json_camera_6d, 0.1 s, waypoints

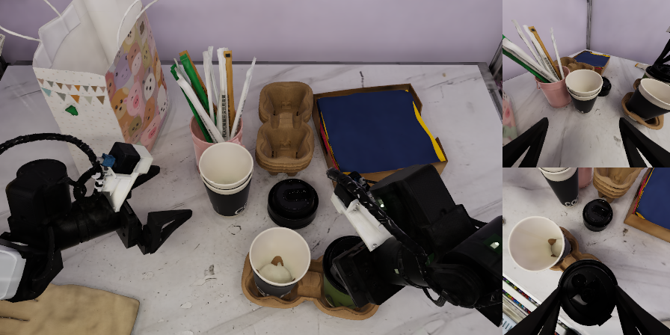R 147 125 643, -29 17 94, 83 -45 34, 70. L -128 37 715, 79 -27 54, 57 64 -52, 93. Camera 722, -1 -61 -79
{"right": {"position": [0.147, 0.125, 0.643], "rotation": [-0.478, -0.879, 0.006, 0.828, -0.448, 0.338], "gripper": 0.070}, "left": {"position": [-0.128, 0.037, 0.715], "rotation": [0.205, -0.720, -0.663, 0.571, 0.638, -0.516], "gripper": 0.093}}

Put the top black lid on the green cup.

{"right": {"position": [0.150, 0.131, 0.644], "rotation": [-0.498, -0.866, 0.048, 0.824, -0.455, 0.338], "gripper": 0.093}, "left": {"position": [-0.128, 0.037, 0.715], "rotation": [0.199, -0.718, -0.667, 0.565, 0.640, -0.521], "gripper": 0.093}}
